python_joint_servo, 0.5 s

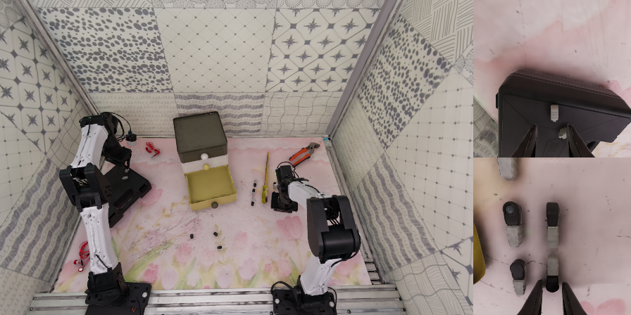R joints 10 104 59 -36 3 15, 334 -257 16, 16 -2 -99, -10 -99 0, 21. L joints 13 141 140 -89 -1 30, 458 416 104, -1 1 -100, -28 -96 0, 31. Camera -91 -79 908, 61 2 -79, 4 -100 1
right.servo_j([0.168, 1.807, 1.036, -0.629, 0.054, 0.255])
right.gripper.move(0.021)
left.servo_j([0.231, 2.459, 2.450, -1.556, -0.019, 0.521])
left.gripper.move(0.031)

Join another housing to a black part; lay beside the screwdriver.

right.servo_j([0.182, 1.750, 1.090, -0.757, 0.059, 0.241])
right.gripper.move(0.020)
left.servo_j([0.231, 2.459, 2.450, -1.556, -0.018, 0.521])
left.gripper.move(0.032)
